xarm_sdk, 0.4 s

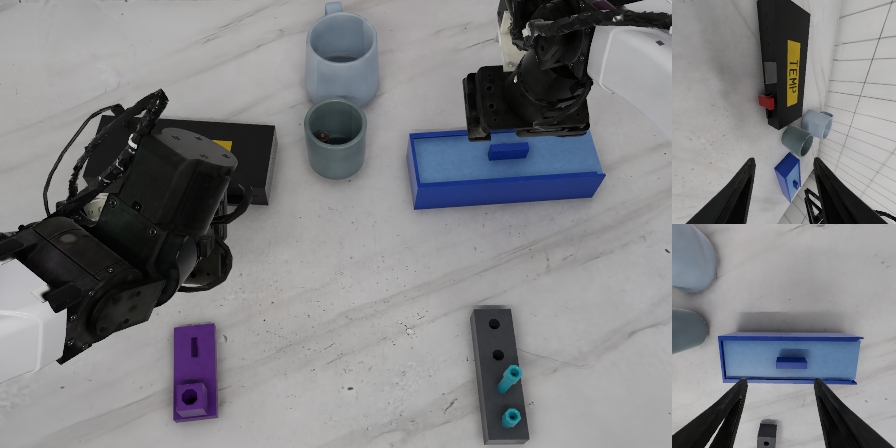R 450 -184 111, 30 4 -95, 8 -100 -1, 69. L 344 131 131, 71 -6 -70, 70 -5 71, 60. Camera 10 -4 703, 47 1 -88, 0 -100 -1
right.set_servo_cartesian([450.4, -184.0, 111.4, -179.2, -17.3, 4.2])
right.set_gripper_position(628)
left.set_servo_cartesian([343.6, 130.8, 131.0, 134.5, 0.2, 85.7])
left.set_gripper_position(547)

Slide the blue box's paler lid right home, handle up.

right.set_servo_cartesian([449.4, -192.7, 124.5, -179.5, -18.4, 4.0])
right.set_gripper_position(627)
left.set_servo_cartesian([343.6, 130.6, 131.1, 134.5, 0.1, 85.7])
